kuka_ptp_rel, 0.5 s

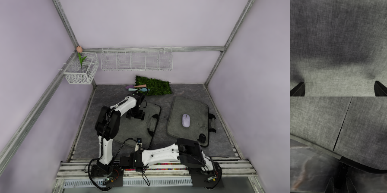R joints 91 124 88 -49 26 90, 79 115 15, 43 7 -90, -1 -100 -9, 14. L joints -31 114 88 -64 0 -17, 332 134 55, -2 1 -100, -17 -99 0, 88. Camera -119 72 875, 64 -1 -77, -2 -100 0

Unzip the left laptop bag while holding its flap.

R: PTP_REL {A1 0.11, A2 0.25, A3 0.55, A4 -1.07, A5 -0.04, A6 0.16}
R: GRIP(0.1)
L: PTP_REL {A1 0.03, A2 -0.06, A3 -0.04, A4 0.01, A5 0.00, A6 0.02}
L: GRIP(87.9)
